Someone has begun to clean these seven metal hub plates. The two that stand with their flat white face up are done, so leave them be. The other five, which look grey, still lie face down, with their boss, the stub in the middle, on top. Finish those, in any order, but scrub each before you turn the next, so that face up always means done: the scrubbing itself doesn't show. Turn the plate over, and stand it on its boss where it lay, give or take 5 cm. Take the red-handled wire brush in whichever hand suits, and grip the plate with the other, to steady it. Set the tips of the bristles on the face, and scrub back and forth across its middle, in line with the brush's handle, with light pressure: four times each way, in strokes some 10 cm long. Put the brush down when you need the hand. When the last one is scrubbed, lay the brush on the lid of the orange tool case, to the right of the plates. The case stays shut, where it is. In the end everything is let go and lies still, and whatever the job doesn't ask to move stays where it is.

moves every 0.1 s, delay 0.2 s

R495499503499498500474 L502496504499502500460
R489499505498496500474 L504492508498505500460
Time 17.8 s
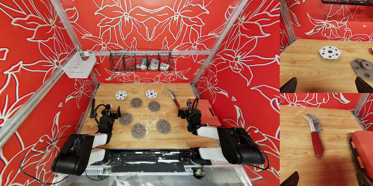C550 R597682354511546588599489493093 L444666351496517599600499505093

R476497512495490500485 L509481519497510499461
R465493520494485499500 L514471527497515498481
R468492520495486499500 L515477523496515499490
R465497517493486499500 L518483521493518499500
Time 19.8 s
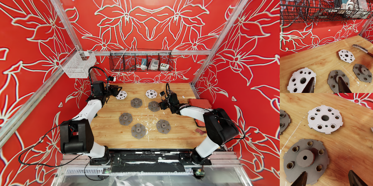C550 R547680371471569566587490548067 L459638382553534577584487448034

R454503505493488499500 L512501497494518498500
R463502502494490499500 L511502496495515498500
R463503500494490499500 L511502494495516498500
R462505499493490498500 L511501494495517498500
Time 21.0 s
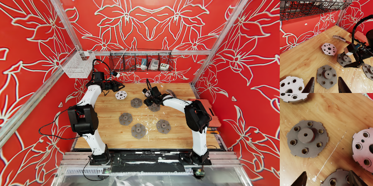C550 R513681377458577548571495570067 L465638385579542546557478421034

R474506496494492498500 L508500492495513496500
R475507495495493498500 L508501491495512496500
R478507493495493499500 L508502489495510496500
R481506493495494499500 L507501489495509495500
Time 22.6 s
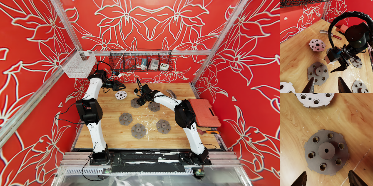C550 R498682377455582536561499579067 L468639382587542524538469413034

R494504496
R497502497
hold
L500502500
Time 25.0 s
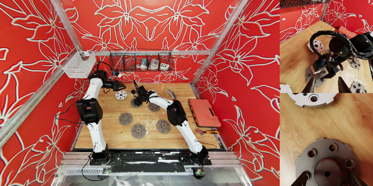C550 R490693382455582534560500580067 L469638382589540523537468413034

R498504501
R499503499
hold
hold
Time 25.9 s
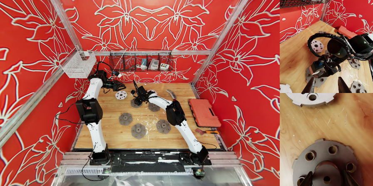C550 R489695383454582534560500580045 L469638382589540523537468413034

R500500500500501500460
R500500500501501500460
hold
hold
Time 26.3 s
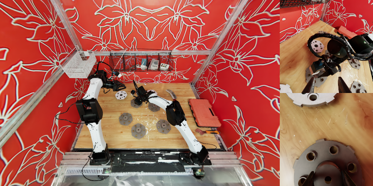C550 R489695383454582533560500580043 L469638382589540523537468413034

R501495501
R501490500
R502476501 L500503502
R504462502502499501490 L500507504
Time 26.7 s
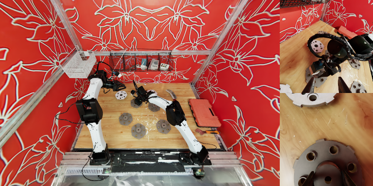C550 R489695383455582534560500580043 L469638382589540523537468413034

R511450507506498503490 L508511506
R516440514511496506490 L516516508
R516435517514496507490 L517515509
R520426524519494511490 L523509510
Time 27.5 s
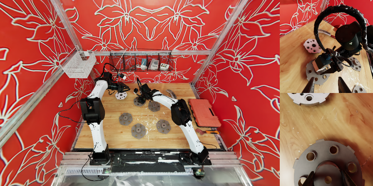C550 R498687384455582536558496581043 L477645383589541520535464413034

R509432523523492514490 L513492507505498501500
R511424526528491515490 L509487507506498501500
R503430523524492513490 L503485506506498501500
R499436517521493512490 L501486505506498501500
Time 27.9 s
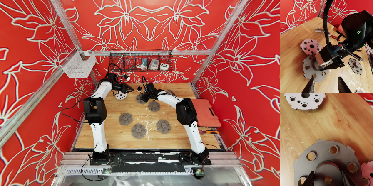C550 R504682388449575542555491583043 L484649384589541518535463414034

R503432518525493513490 L499488504505498501500
R510428518530491514490 L499488503505499501500
R510431516527492513490 L499488502505499501500
R509424520532493513490 L499488501505499501500
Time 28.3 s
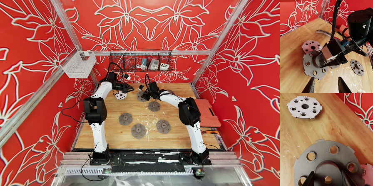C550 R506678390443567547552485584043 L485648385589541520536464414034

R502427518529494512490 L499488501505500501500
R503426514532492512490 L500491501504500500500
R502426511535492513490 L500497501
R503425507539491513490
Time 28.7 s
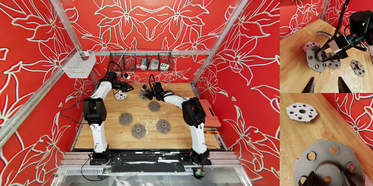C550 R511674393439558554550475583043 L485646385588541522537467413034

R502428509534493512490
R500429511529495511490
R499426508532495511490
R499429502537495511490
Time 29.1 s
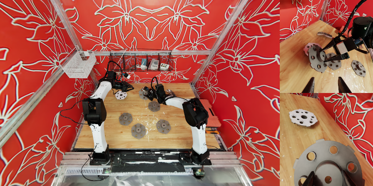C550 R511672393433546559547464581043 L485645386589541523537468413034

R497435495540495511490
R493436493541495510490
R493433497538496510490
R491434497536497510490
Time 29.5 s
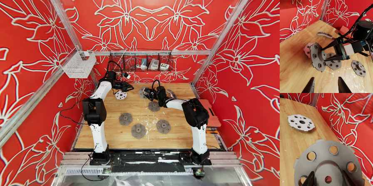C550 R512670392430532563546452575043 L485645386589541523537468413034

R491440496532497509490
R494450495529498508490
R496459495526499507490
R498464496523500506490
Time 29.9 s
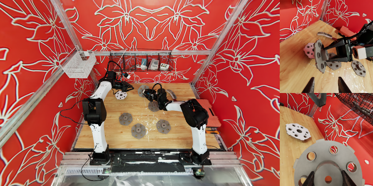C550 R509663391426515566546440565043 L485645386589541523537468413034

R498468496521500506490
R498467496521500506490
R500466498519501505490
R502467499517501505490
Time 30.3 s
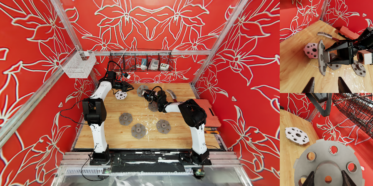C550 R507662389425507565545434560043 L485645386589541523537468413034

R503467501515502505490
R504468501513502505490
R504470501512502505490
R503471501511501504490
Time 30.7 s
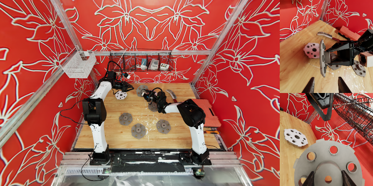C550 R506661388424503565546431556043 L485645386589541523537468413034

R503473501511501504490
R503476501509501504490
R503480501507501503490
R502485501504500502490
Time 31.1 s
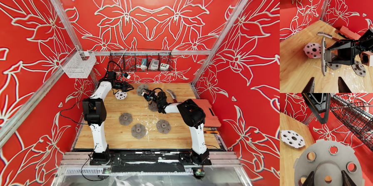C550 R506658389425499566547429552043 L485645386589541523537468413034

R502490501
R502492501
R501493500
R500493499
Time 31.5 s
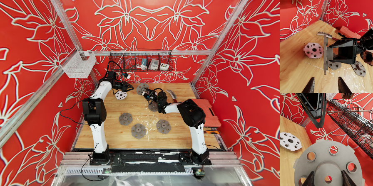C550 R506656389425495566548428549043 L485645386589541523537468413034

R499493499
R499493499
R499494499
R499497500
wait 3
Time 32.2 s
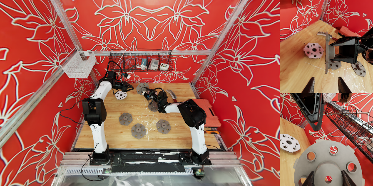C550 R506654388425493566549427548043 L485645386589541523537468413034

hold
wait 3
L505502501
L509503502501500502500
L514505503
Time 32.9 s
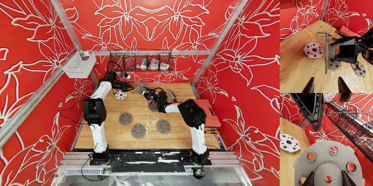C550 R506654389425494566549427549043 L485645386589541523537468413034

L516506504
L514507506500498502500
L510507507500497502500
L507506507500497502500
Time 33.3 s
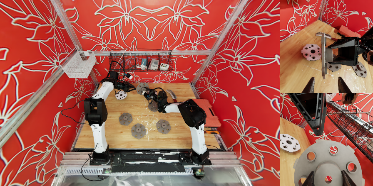C550 R506654389425494566549427549043 L489646385589541521535470411034

L504505507500497502500
L504505507500497501500
L506506506
L506507506
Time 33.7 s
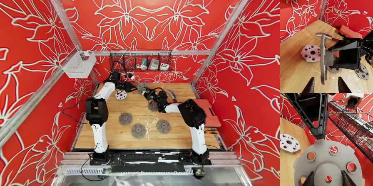C550 R506654389425494566549427549043 L492647386588541522536471411034

L505505505
L502504505
L500505505
L499505504
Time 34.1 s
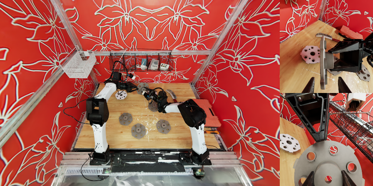C550 R506654389425494566549427549043 L494648387588541523536471411034

L499505504
L499505504
L499505503
L500504502
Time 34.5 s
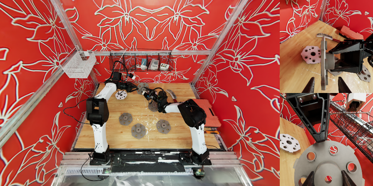C550 R506654389425494566549427549043 L494648387588541523537471412034

L500504502
L500503501
L500503500
L500502500
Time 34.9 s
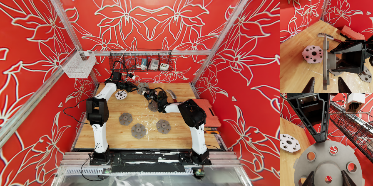C550 R506654389425494566549428549043 L494648388587542524538471412034

hold
hold
hold
hold
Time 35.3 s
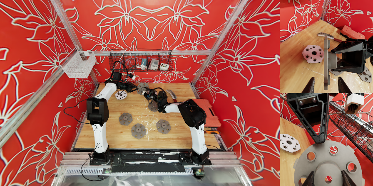C550 R506654389425494566549428549043 L494649388587542524538471412034

hold
L500500500500500500466
L500500500500500500466
L500500500500500500487
hold
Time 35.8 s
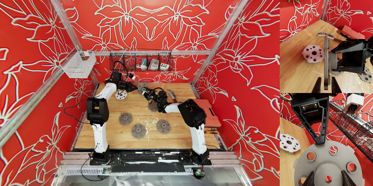C550 R506654389425494566549428549043 L494649388587542524539471413009

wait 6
R501500500500500500521
R500500500500500500521
R500501500500500500519
R500507499 L501496499
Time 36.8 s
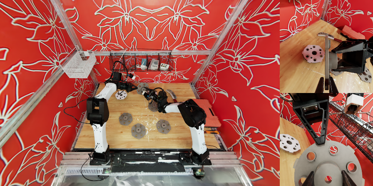C550 R506653389425493565549427548052 L493649388587543525539470413006

R501507499 L501495499
R501507499 L501495499
R501507499 L501495499
R503506495 L501495499
R505504490 L501495499
R512502481497501499500 L500494499503502501496
R518495473497502500500 L500492498505502502496
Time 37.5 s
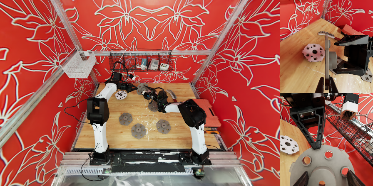C550 R506653388424492565549427548062 L493650388587543524539470413006

R529490477495505502500 L499490498510504506496
R538490484493508504500 L497487498515504510496
R532494493493508504500 L497485499514504509496
R537505500490510503494 L496481500516504510496
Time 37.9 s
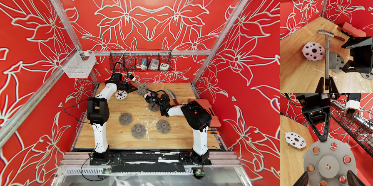C550 R511655381425497566548430552062 L493652387586546523538474411006

R538512503487511503494 L496476500519504511496
R539515502486510503500 L495474499520504511496
R542517503484511504500 L495472498521505511496
R543519502483512504500 L494468497522505512496
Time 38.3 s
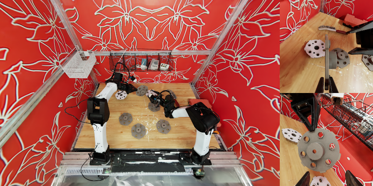C550 R522656380431501573556436553057 L493654386582552524535486407006

R540520501483511503500 L494467497521504511496
R541521500482511504500 L495466497522505512496
R542522500482512504500 L494468497523505512496
R539522499482511504500 L494471498521504511496
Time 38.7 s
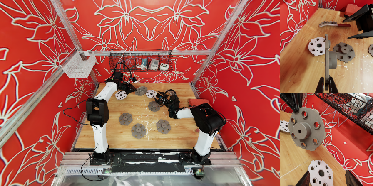C550 R535661382440508579564446554057 L491653385577557527530503405006

R540523499482512505500 L493475498521504512496
R541524498482512506500 L493481497521504512496
R538523497483511505500 L494485497519504512496
R539524497483512505500 L494487499521504512496
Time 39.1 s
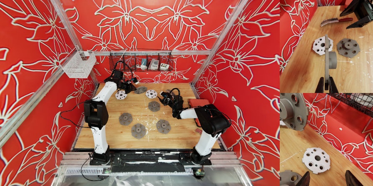C550 R547666383448517584573457553057 L490650384573561531523522405006

R540523497483512506500 L494486501523504512496
R536522496484511506500 L493485502523504511496
R538523496483512506500 L493483504524504511496
R538524495483512507500 L493482507526504512496
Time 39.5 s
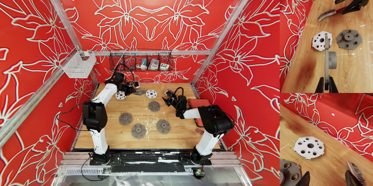C550 R559671384458526587581469549057 L489653381567566534513534407006

R535522495484511506500 L494481507525503511496
R537522495485512507500 L494482507525504511496
R538522495484513508500 L494482507526504512496
R533520496486512507500 L494481508525503510496
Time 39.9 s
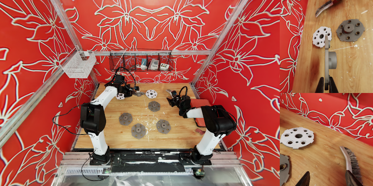C550 R571677384467535588589480542057 L488656380562568539503548412006

R536521497485513507500 L493481509526503512496
R537521499485513508500 L493481510528504513496
R529518499487510506500 L493478511525503510496
R523519498489508505500 L493484510527503511496
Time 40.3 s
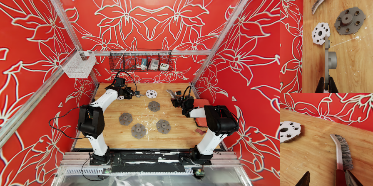C550 R582681384475542587595491531057 L487659378557569545490560420006

R515521495489506504500 L493490511529503512496
R509519495490504503500 L493502510528503512496
R505515496492502502500 L495508513527503511496
R503511497494501501500 L495506517526501508496
